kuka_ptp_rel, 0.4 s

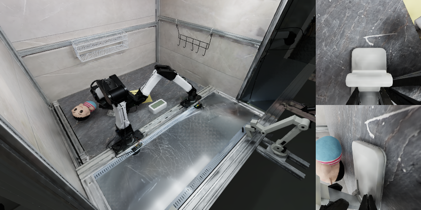R joints 67 137 86 16 19 102, 289 229 19, 61 58 -54, -39 -38 -84, 0. L joints 2 86 44 -26 21 43, 312 253 51, 36 -36 -86, -71 -70 0, 23. Camera -530 511 807, 56 -48 -67, -65 -76 0

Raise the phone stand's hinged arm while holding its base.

R: PTP_REL {A1 0.08, A2 -0.07, A3 0.06, A4 -0.15, A5 0.07, A6 0.05}
L: PTP_REL {A1 9.43, A2 -4.06, A3 -10.92, A4 13.67, A5 15.47, A6 3.28}
L: GRIP(0.0)
